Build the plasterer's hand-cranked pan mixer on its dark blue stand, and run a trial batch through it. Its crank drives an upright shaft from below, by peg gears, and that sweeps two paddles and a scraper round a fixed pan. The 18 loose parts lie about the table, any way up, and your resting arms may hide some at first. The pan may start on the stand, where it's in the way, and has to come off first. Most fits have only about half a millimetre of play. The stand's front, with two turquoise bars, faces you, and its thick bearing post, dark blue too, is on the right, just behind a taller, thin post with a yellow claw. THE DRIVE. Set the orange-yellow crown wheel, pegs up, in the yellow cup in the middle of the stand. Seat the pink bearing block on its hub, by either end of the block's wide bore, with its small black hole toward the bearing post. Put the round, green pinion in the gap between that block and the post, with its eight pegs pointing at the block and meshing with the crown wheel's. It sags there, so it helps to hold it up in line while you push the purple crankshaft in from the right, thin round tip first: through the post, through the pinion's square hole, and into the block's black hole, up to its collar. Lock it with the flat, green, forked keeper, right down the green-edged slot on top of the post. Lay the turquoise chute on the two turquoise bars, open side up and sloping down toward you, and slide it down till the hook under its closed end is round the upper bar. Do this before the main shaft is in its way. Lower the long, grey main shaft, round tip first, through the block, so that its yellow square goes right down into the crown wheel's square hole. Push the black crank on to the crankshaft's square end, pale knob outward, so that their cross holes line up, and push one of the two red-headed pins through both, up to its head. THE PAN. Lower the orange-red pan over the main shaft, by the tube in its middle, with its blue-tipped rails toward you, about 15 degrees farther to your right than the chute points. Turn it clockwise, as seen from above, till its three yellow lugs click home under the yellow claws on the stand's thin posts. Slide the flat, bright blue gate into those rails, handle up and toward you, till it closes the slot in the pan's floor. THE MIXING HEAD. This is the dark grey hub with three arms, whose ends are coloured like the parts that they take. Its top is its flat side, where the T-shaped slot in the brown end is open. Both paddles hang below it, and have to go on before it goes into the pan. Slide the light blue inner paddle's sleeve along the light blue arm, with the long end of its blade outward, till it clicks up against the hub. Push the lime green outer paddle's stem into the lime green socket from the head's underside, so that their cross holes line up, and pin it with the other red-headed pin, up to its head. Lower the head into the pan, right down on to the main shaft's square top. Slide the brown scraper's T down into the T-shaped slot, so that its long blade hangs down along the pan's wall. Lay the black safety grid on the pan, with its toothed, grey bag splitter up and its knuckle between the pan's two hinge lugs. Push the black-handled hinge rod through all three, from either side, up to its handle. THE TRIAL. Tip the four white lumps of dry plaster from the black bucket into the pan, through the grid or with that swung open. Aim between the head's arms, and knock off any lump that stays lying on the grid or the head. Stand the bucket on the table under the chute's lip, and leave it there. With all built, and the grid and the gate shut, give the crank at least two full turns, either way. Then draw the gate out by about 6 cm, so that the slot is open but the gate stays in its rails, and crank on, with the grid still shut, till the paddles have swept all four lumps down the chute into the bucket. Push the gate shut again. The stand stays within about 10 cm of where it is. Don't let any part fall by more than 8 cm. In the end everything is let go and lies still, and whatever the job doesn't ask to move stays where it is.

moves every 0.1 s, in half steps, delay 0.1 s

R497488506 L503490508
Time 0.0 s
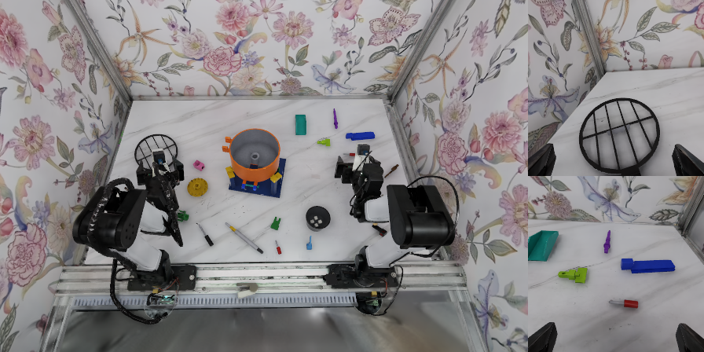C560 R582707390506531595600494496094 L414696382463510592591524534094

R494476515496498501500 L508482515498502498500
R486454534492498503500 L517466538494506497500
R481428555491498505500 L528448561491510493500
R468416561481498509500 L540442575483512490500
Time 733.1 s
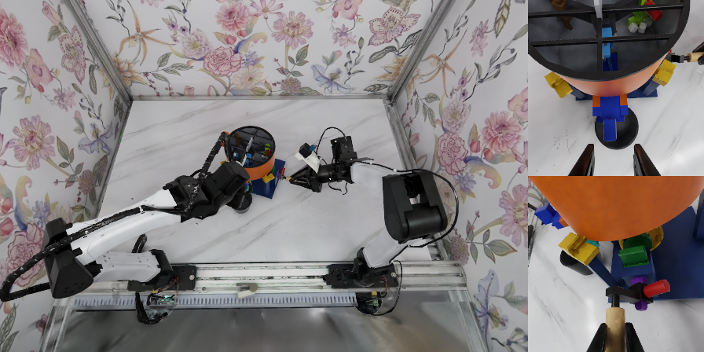C560 R526705366412547509528535589014 L482685350522574564592506461031

L493532507550486467500
L500510518538486469500
L503502520531488472500
L506488517521490477500
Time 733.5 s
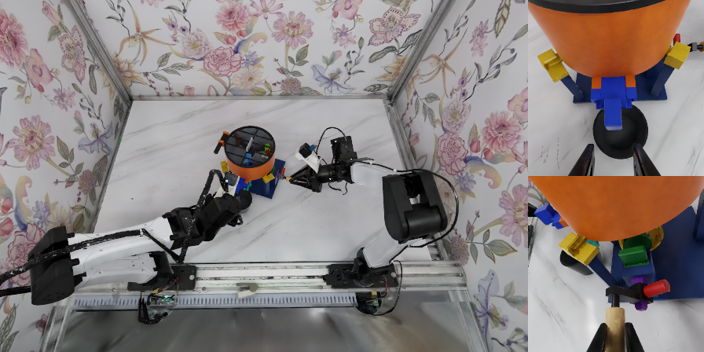C560 R526705366412547509528535589014 L479696348526559576593506464031

L504486512516492484500
L501484508511494489500
L499492504509496491500
L496498503507496493500
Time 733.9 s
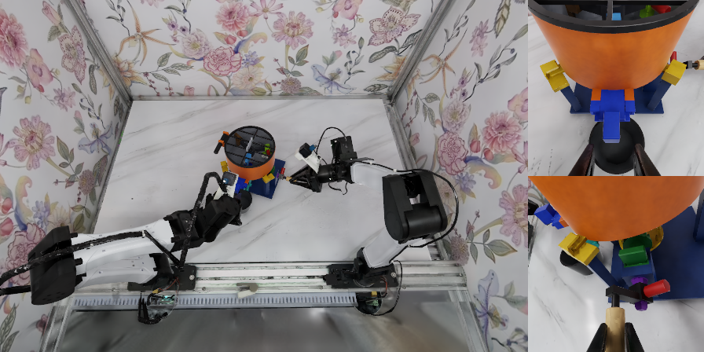C560 R526705366412547509528535589014 L480695350528553580594502466031

L494498501505496495500
L494500499504496497500
L496496501
hold
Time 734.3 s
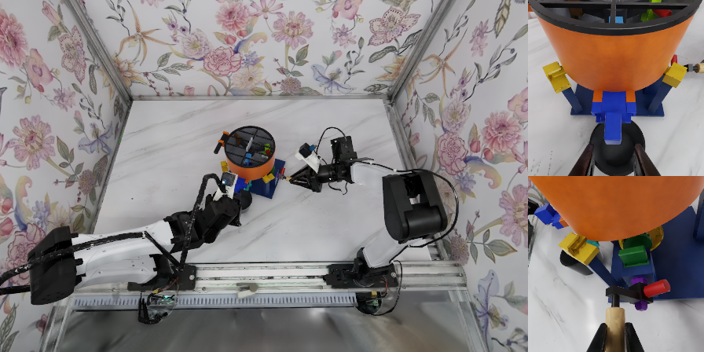C560 R526705366412547509528535589014 L480694350528551581594501467031

hold
hold
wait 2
L503506506498502498495
L508512513497504496495
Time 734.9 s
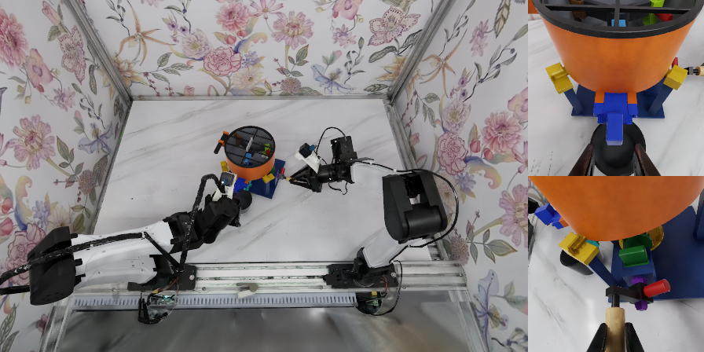C560 R526705366412547509528535589014 L480694350528550582595501468030

L513516521497506496500
L517520524498506498500
L519520522498508500500
L521516519498508500500
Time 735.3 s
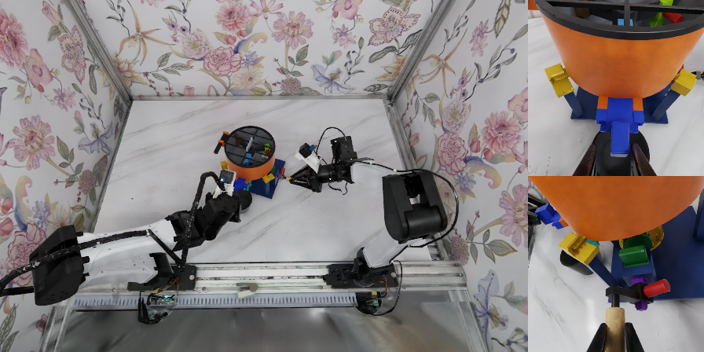C560 R526705366412547509528535589014 L480696353527550582595499469027

L518508512498508500500
L515506506498508500500
L514502502498508500500
L510502503498506500500
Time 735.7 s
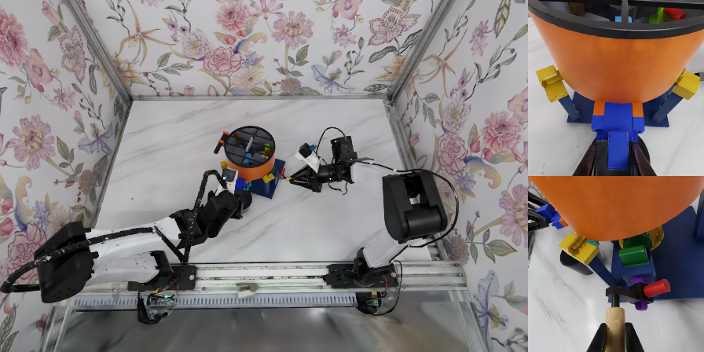C560 R526705366412547509528535589014 L481697355528550582595498468027

L510504501498506500500
L508504501498506502500
L508504501
L506502501
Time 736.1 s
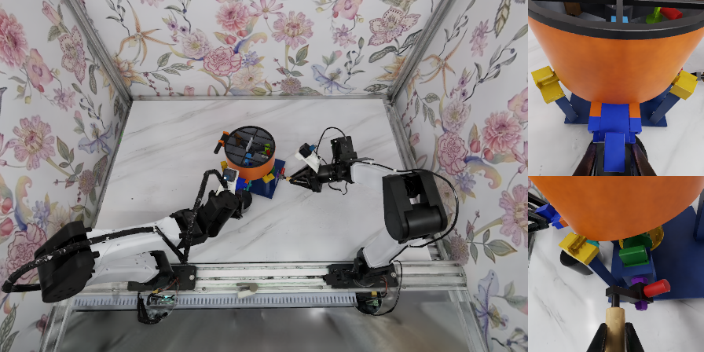C560 R526705366412547509528535589014 L482698355529550581594498467027

L504498501
L502496502
L502494502
L502494502
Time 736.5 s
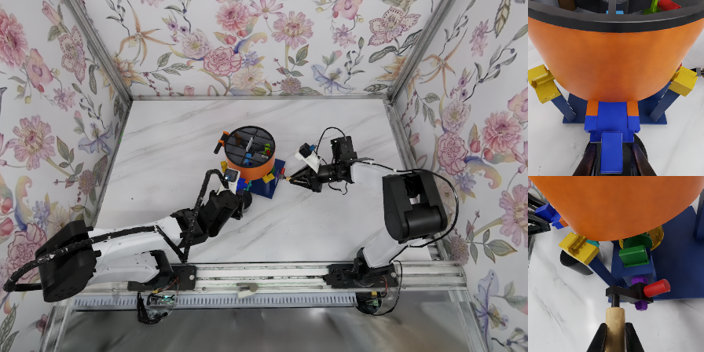C560 R526705366412547509528535589014 L482698355530551580594499465027

L502494502
L502494502
L502496502
L502494502
L502494502
L500496502
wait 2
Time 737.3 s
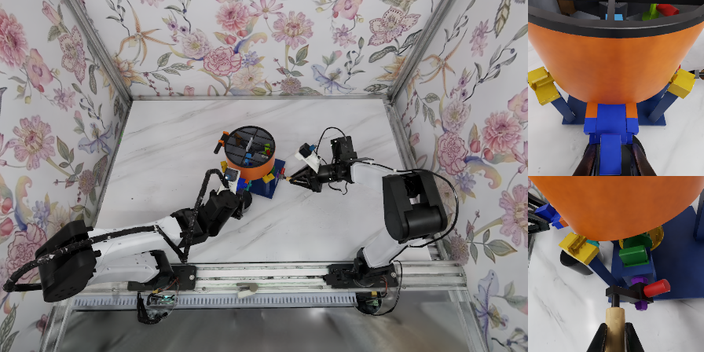C560 R526705366412547509528535589014 L483698355530551581594499465027

hold
L500500500500500498495
L500498500500500498495
L500500500500500498495
L500500500500500500495
L500500500500500500495
